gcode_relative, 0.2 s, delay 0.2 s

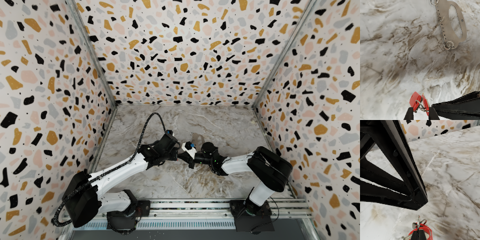R 234 57 115, 24 93 -29, 95 -29 -12, 1. L 243 92 146, 52 -33 -79, -21 -94 26, 15. Camera -144 77 874, 64 -3 -76, -1 -100 3

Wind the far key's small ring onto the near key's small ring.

T1 G91 G1 X0.0 Y0.0 Z0.0 A0.0 B0.0 C0.0 S0.0
T2 G91 G1 X2.2 Y-0.1 Z1.8 A1.8 B7.0 C-1.9 S15.4
